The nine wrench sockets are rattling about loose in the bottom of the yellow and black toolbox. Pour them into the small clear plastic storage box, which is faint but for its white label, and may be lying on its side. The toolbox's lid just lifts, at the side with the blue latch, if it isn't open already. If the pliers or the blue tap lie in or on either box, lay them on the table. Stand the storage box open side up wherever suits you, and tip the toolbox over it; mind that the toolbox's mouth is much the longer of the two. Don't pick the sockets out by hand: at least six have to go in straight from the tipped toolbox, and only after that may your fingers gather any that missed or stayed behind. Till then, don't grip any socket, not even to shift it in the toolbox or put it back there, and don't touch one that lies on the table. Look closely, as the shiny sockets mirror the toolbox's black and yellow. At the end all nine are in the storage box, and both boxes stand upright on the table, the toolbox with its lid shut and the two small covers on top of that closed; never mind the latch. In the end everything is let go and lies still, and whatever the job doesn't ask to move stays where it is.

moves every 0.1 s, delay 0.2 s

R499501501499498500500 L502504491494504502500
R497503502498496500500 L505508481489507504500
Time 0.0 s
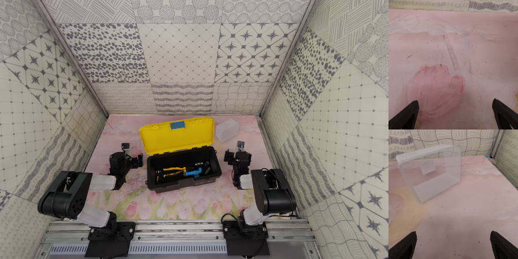C550 R562704376515541590599498484093 L411706374500552585600496502093

R496503504497494500500 L507506470484512506500
R496504505496492499500 L510502462481516507500
R499503508496491499500 L511491462483518507488
R499503510496490499500 L512481464486518507488
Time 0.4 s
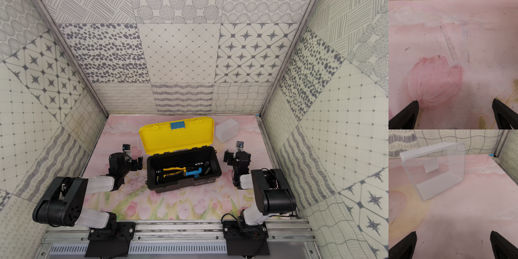C550 R561705376512542590599498488093 L412707369503560580600499497093

R499504511495489499500 L511474467488518507493
R497504508496491499500 L509481473490514505500
R498504508495491499493 L509480476492513505489
R500505509495491500493 L510477477493512506489
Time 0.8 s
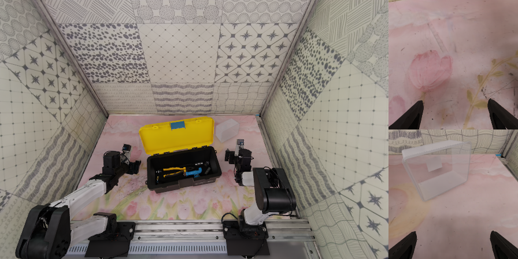C550 R562705378506544589600497495093 L415698361510566574598505481082

R503504512495490500500 L511466479496513507494
R503503510496492500500 L510467485498511506500
R502503510495490499494 L513469484497511507489
R502503512495489499494 L517472482494512509489
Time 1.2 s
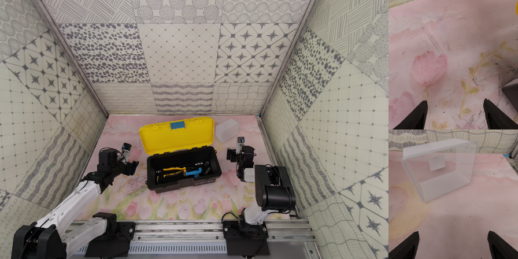C550 R563706382500547588600497502086 L417690356514570570595510472071

R504503513495490499500 L517472483494511510494
R504503513495489500493 L518469484495512510490
R503504512494488500494 L519471482494512511490
R503504511494489500500 L519476482494511511495
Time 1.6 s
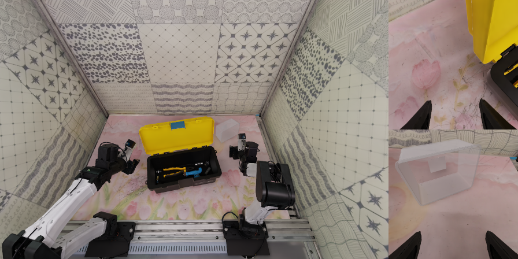C550 R565705386494550586599496510080 L424679353518572567590515459059

R503504512494488500494 L523478483492512512491
R503505512494487500494 L524481482491513513491
R502506510494488501500 L520484485492511512494
R503506509494488501494 L521485484492512512490
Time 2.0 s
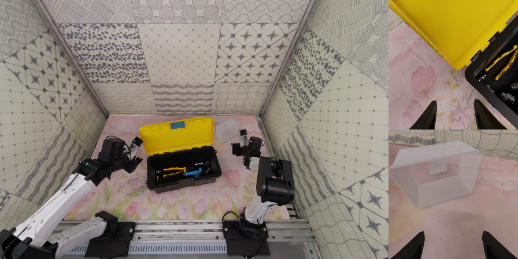C550 R567704391486553584598496519072 L434670349521577561581521446046

R502506510493487501494 L523485483492513512491
R502505508494489501500 L521487486493512511495
R502505509494488501494 L524490487494513510500
R502506508493487501494 L526493487493514511500
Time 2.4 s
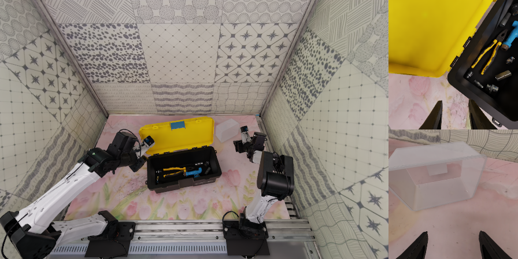C550 R570704396479556580596496528065 L445665346522583552570524432034

R502506507494488501500 L524494489494512510500
R503506507494488501500 L527500493495513509500
R502506506493488502500 L527508494495513509500
R501506506493489502500 L525509496496513508500
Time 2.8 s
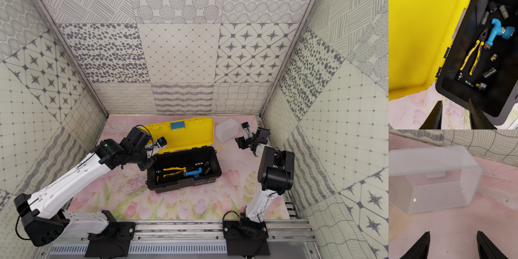C550 R572704400472559576593496537059 L456662344522587543557525422034

R501505505493489502500 L526516500497512506500
R500506503493489503500 L525521503498511504500
R501506505493489503500 L529525506498511503500
R501507501494491503500 L526520506499509501500
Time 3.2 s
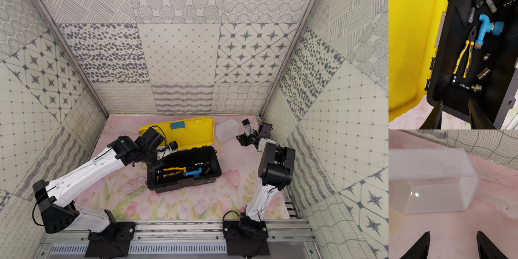C550 R574704405467562571589496545059 L464668343519591536545525414034

R501506501495491503500 L523526506499508500500
R501505502495492503500 L520530506499506499500
R503503507496492503500 L520538507498506499500
R501504504496493503500 L517532506498505500500
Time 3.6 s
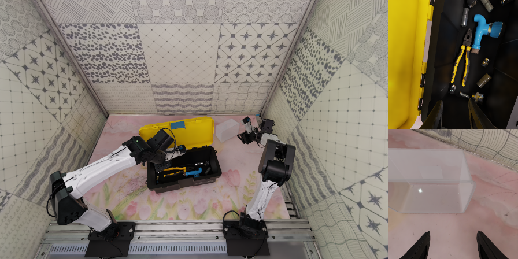C550 R576704408462564567586497552059 L471676345519592534537525411034

R500504502496494503500 L514531504497505500500
R500504501496495503500 L510528503497504500500
R501503502497496503500 L508530501497504500500
R501503502498496503500 L505530500496503501500
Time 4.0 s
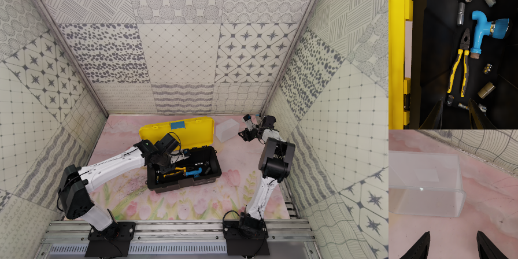C550 R577703411460565564583497555059 L474685347518593531534524409034

R501504501498497503500 L505525499497503500500
R500504500498497503500 L505516500498502500500
R499504500498497503500 L502514499497502500500
R499503500498498503500 L500513498497501501500
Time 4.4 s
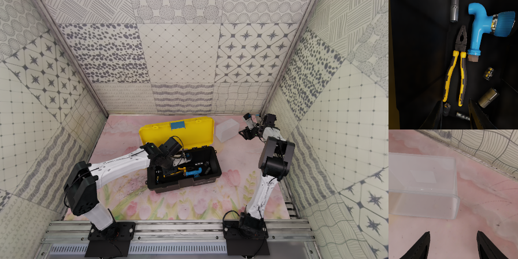C550 R578702414459565563582496557059 L475694347517595528531522407034

R500503500498498503500 L498514496496501501500
R500503500498498504500 L497515495496501502500
R500503500499498503500 L497515495496501502500
R500504500499498503500 L496515496496501502500
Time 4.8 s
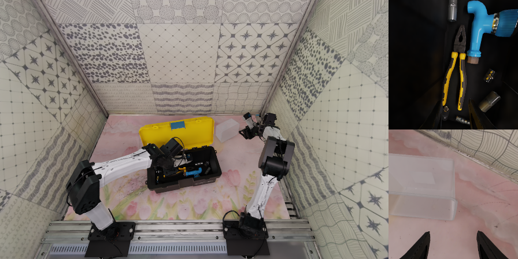C550 R579702415458565563581496558059 L476697347517595527530521407034

R500504499498498503500 L497513496496500502500
R500504499498498503500 L497510496496500501500
R499504499498499504500 L498508497497500501500
R499504497498499504500 L498506497
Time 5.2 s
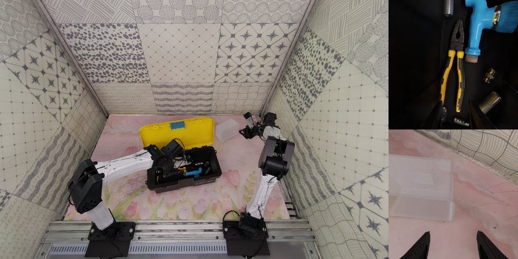C550 R579702415458565563581495558059 L475700347515596525530520407034

R499504497498499504500 L497506497
R499504497498499504500 L497506497
R499504498498499503500 L498506497
R499503498 L498505498
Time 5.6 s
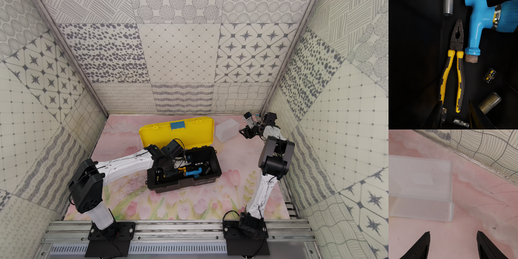C550 R579702416458565563581495559059 L475700347515596525530520407034

L498504498
L498502498
hold
hold
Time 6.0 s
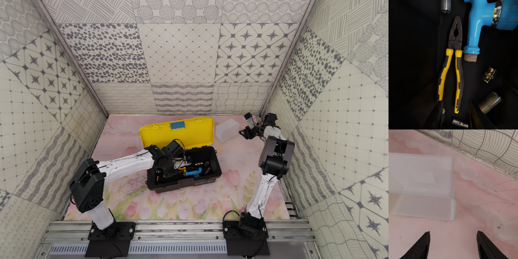C550 R579703415456565562581499559059 L475702346514596524530518406034

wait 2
R497502507 L503503503501501499500
R493505514501501500500 L505507505502501498500
R486510521 L507517507503501497500
R482514523 L507522507503501497500
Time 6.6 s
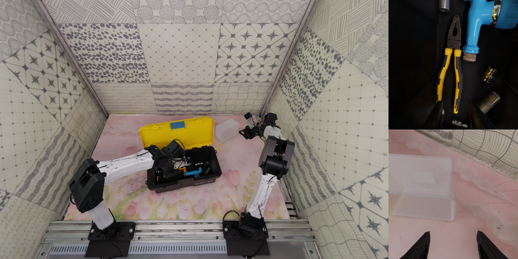C550 R579703415455565562581499559059 L475702346515596523529518406034

R481512520 L507519507502501497500
R484508517 L506516506502500498500
R490505514501501498500 L506513506502500498500
R493503513 L504513504
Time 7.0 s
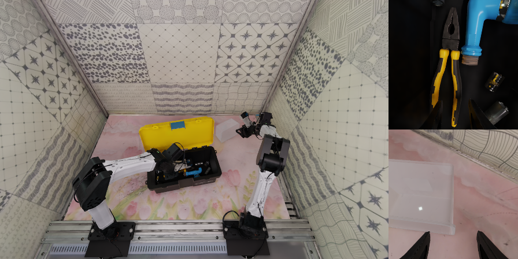C550 R575707420454564561580500560059 L475708346515596523529518406034

R493504512 L503513503
R494505508 L502510502
R495504507 L501508502501500500500
R497503505 L501508501
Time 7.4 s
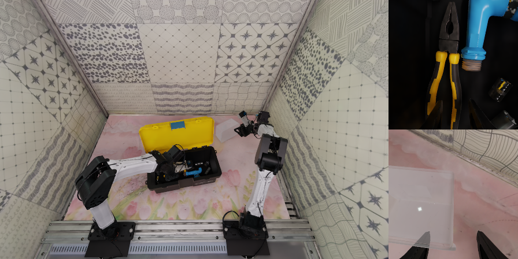C550 R573707423454564562580499560059 L475713347515596523529518406034

R497502505 L500508500500500501500
R497502505 L499508500
R497502505 L500505501
R497502504 L501503501
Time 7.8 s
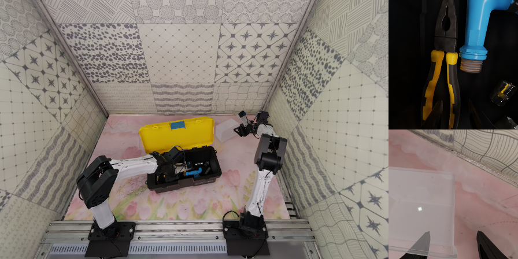C550 R572708423454564562580499560059 L475715346515596523529518406034

R498502502 L501501502
L501501502
L501501501
L501501501
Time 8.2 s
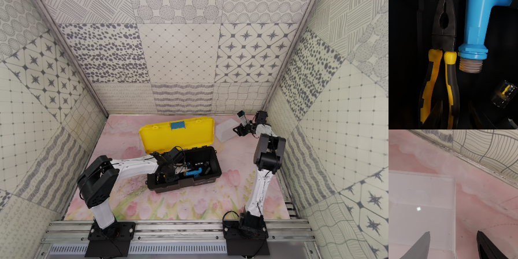C550 R571708425456564562580498559059 L475716346515596523529518406034

L501501501
hold
hold
hold
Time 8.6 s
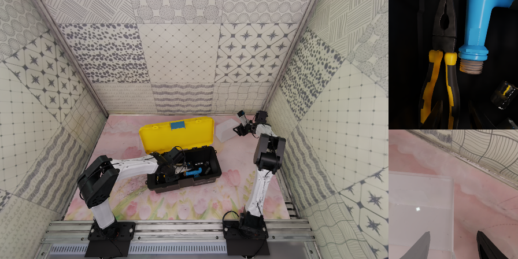C550 R571708425456564563581498559059 L475716346515596523529518406034

hold
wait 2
R500501499499499501460 L500500500500500500466
R500501499499499501460 L500500500499500500466
R500501499499499501460 L500500500499500500486
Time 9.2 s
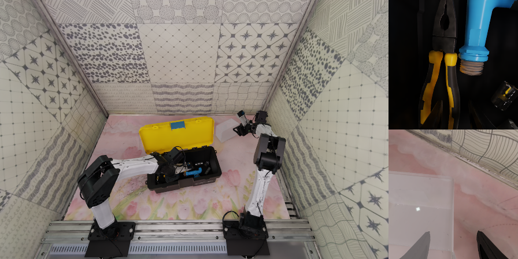C550 R571708425456564563581498559050 L475716346515596523529518406024

R499500499499499501480 L500500500499500500488
R499498500500499500494 L500500500499500500488
R500498501 L500500500499500500488
R500498501
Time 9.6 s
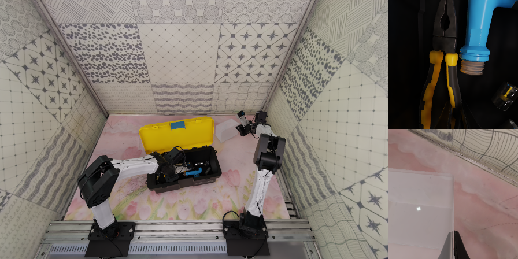C550 R571709424456565562581499559004 L475716346515596523529518406013

hold
R499492497498500501498 L496493496498500502490
R498486493496500502498 L491487492496500504490
R496473491492505504498 L489471488495500505490
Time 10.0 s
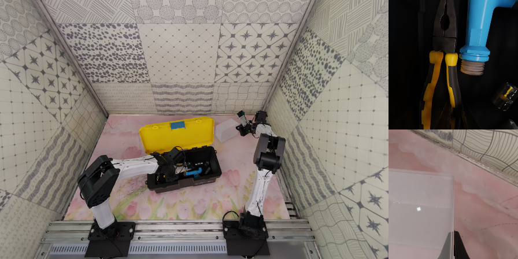C550 R571709424455565561580499559004 L475716346515596523529518406013

R496460490490509505498 L488457486495500505490
R494456492489513506498 L492445488497500503490
R493454493489517506498 L496436491
R492457494491516505498 L498439494502499498490
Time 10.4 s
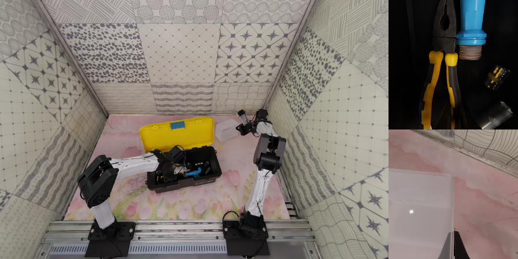C550 R571707422454569557581506558004 L472714343508598516527514405013

R490460495493514505498 L501442495503499496490
R492464497495512504498 L503447495504499496490
R493467498497511503498 L504451496504499496490
R494468499498509501498 L504453497505499495490
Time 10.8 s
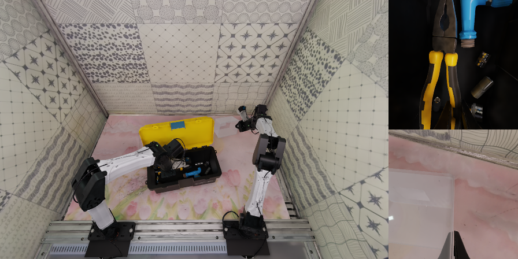C550 R568700420457573553588519544004 L471699343506599515527512405013

R495467500500508500498 L504458498505499495490
R496467502503506500498 L504462500506499494490
R498468502504504499498 L506465501507499493490
R499469502505503499498 L507467503507499493490
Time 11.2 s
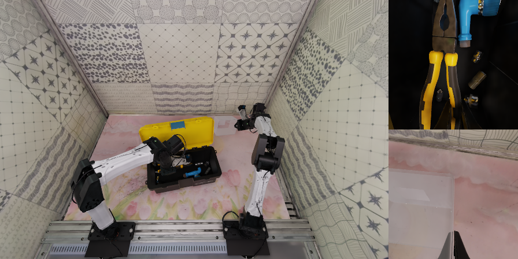C550 R566699419458575551590525537004 L472692342506599515527512405013

R498469502505502498498 L508467504507499492490
R498469503506502498498 L509466505508499492490
R497468504506502498498 L508468504508500492490
R497468504507502498498 L508469504508500492490
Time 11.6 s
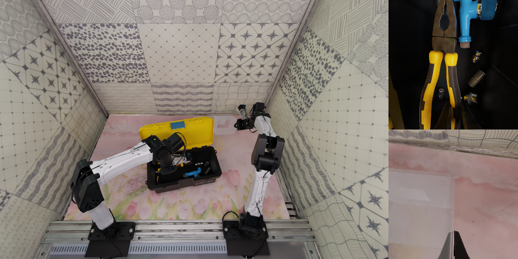C550 R565698419459576550590526535004 L473688342507599516527513405013

R498468504507502498498 L507471503507500493490
R499469503507502498498 L506471503507499493490
R500470503507502498498 L506473502507499493490
R500470503507502498498 L505475502507500493490
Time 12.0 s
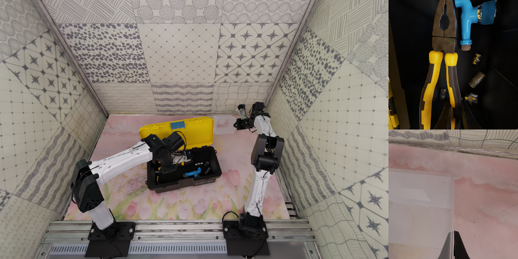C550 R565698419458576550590526535004 L474687343508598517527514405013

R500471503506502498498 L505476501506500493490
R500474503506501498498 L505476502506499493490
R500483503504501498498 L504478502506499494490
R500494503 L504484502505499496490
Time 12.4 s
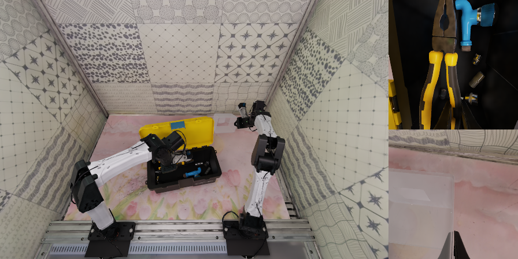C550 R565693419460575553591525535004 L474685343510598518527515405013

R501502502 L503493502503500498490
R501504501 L502500503
R501503501 L501502503
R500503501 L501502503
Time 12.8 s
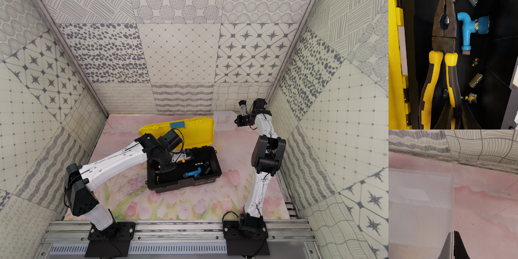C550 R564689420461573555591522535004 L475679343515596522528517406013

R500503501 L501502503
R500503501 L501502503
R500503501 L500502502
R500503501 L500502502
R500503500 L500503501
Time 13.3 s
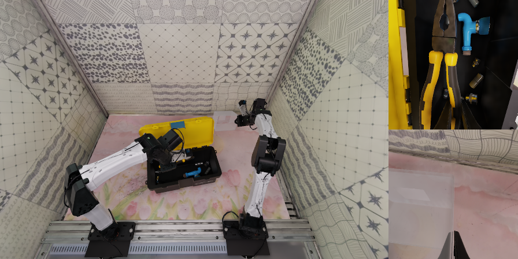C550 R564689420461574556591522535004 L475679343515596522528518406013

R500503500 L500503500
R500504500 L500503500
R500504500 L500503500
R498505497496503502498 L496502499
R497506495492507504498 L493502499
R494508492487513507498 L486501497499502500490
R491509488483516509498 L479500495
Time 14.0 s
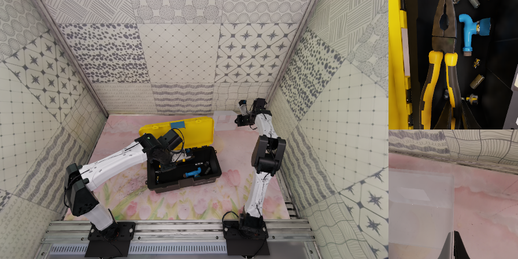C550 R565689420461573556591522534004 L476679343515596523529518406013

R486509486480518511498 L466497492499503499490
R484507485479519511498 L459491490500503497490
R483506485479520511498 L455489489500503496490
R483509484478520511498 L455491488500504495490
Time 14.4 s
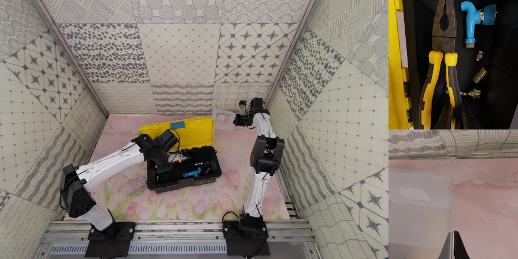C550 R561689418463577552593533517004 L469681343513597522528518406013

R489511485482515508498 L470496488499504497490
R490511485482515508498 L471500486498505497490
R490511485481517509498 L469501486498505497490
R492510488484513507498 L475502486497505497490
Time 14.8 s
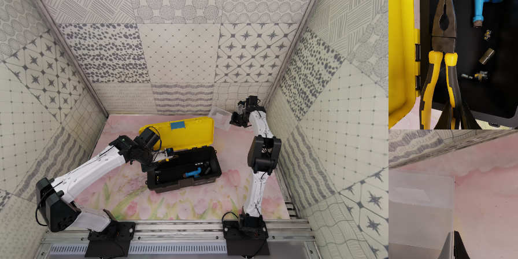C550 R555688416463581547591542499004 L456678343516596525530520407013

R488509487483514507498 L470500487499504496490
R486509486482515508498 L469500485499505495490
R490509487484513506498 L476503484497505496490
R488509486483514507498 L472502485498505496490
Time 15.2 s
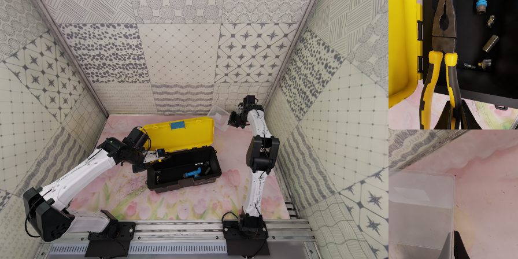C550 R552688413463584541585548480004 L445677341517595525529520406013

R488509485482515508498 L471503484498506496490
R491509487485512506498 L479505483497506496490
R489509486483513507498 L475505483498506496490
R486509486482515508498 L474506483499507495490
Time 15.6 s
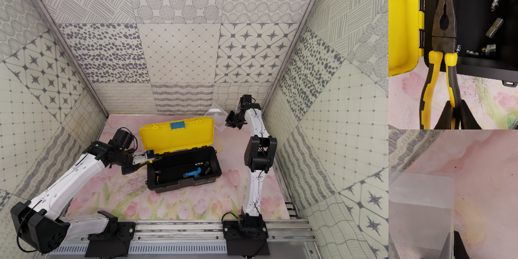C550 R547688411462585535578550463004 L434678340518595527530520407013

R489508487485512506498 L480507484498506495490
R487508486483513507498 L477507485499506496490
R485508485482514508498 L478508485499507495490
R488507488485512507498 L482509486498506495490
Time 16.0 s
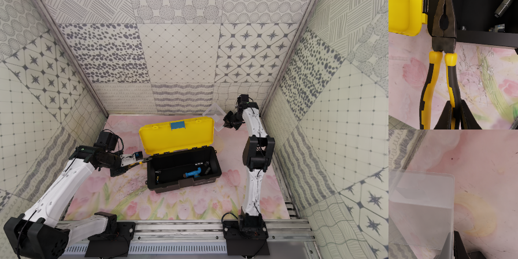C550 R544688409461587530569550448004 L423678339518594528531522407013

R486508485483513508498 L479513487499504497490
R484508485481514509498 L481516488499505497490
R487507487484511508498 L487514489499504496490
R485508486483512509498 L487518495501503497490
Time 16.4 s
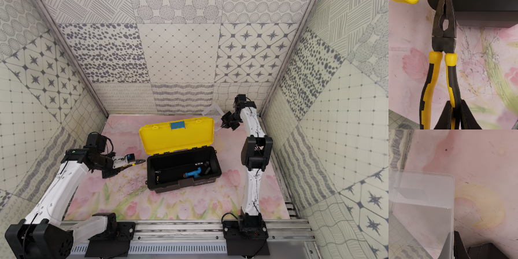C550 R540688408459588526559547434004 L413681337517594528531522407013

R483508484481514509498 L490522499503503497490
R481508485480517510498 L489533501502503499490
R479508486479517511498 L489538502502502501490
R484508487483513509498 L496527504502503500490
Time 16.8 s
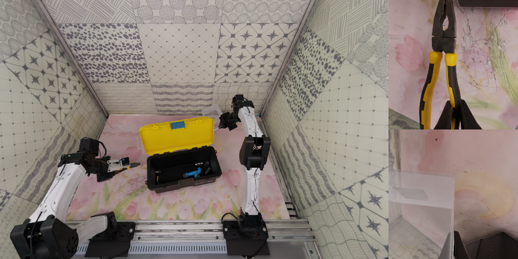C550 R535688406456587521546542422004 L406688336515595528532522408013

R485509488482513509498 L498531504501503501490
R485510487481515509498 L498535504501502501490
R488510488483512507498 L500531500
R485513488483512508498 L503533496498502499490
